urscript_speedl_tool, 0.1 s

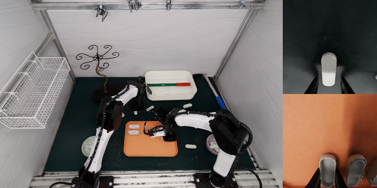R 160 844 374, 1 100 1, 0 -1 100, 23. L -31 848 562, 0 100 -1, 98 0 21, 38. Camera 865, 1 76 65, 100 -1 0

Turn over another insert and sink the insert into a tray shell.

speedl(in_tool([0.000, 0.000, 0.000, 0.00, 0.00, 0.00]), a=5) # right
rq_move(207) # right
speedl(in_tool([0.000, 0.000, 0.000, 0.00, 0.00, 0.00]), a=5) # left
rq_move(148) # left
